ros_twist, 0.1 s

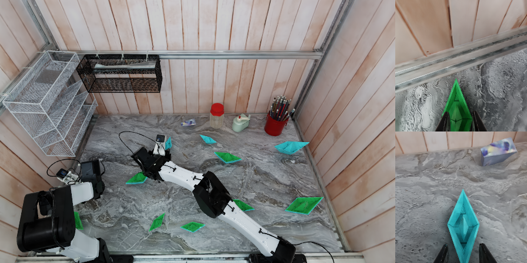R 480 131 35, 88 -18 -44, -20 -98 -1, 32. L 280 480 44, 28 72 -63, 94 -35 2, 19. Camera -141 -28 901, 65 0 -76, -1 -100 -1

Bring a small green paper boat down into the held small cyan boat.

right_twist: {linear: {x: 0.000, y: -0.004, z: -0.007}, angular: {x: 0.00, y: 0.00, z: 0.00}}
right_gripper: {position: 0.033}
left_twist: {linear: {x: 0.000, y: 0.000, z: 0.000}, angular: {x: 0.01, y: -0.02, z: 0.00}}
left_gripper: {position: 0.018}
